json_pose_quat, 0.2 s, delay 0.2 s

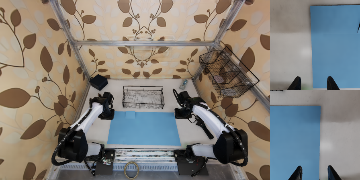R 232 -256 121, 13 1 -99, -2 -100 -1, 36. L 225 258 114, 9 0 -100, -3 -100 -1, 36. Camera -134 60 880, 63 1 -77, 1 -100 0
{"right": {"position": [0.232, -0.256, 0.121], "rotation": [0.004, -0.998, 0.008, -0.064], "gripper": 0.036}, "left": {"position": [0.225, 0.258, 0.114], "rotation": [0.002, -0.999, 0.013, -0.044], "gripper": 0.036}}

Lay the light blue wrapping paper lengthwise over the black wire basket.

{"right": {"position": [0.197, -0.266, 0.111], "rotation": [-0.002, -1.000, 0.008, -0.012]}, "left": {"position": [0.205, 0.265, 0.110], "rotation": [0.004, -1.000, 0.008, -0.014]}}
